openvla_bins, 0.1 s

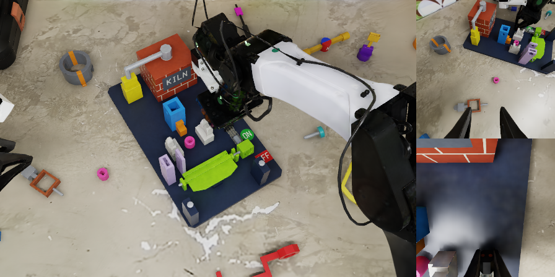R 25 -44 796, -16 27 95, 85 -45 27, 17. L -267 22 573, 45 -19 87, 78 56 -28, 33. Camera 709, 2 -46 -89

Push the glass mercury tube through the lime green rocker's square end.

128 128 128 128 128 128 0 128 128 128 128 128 128 91
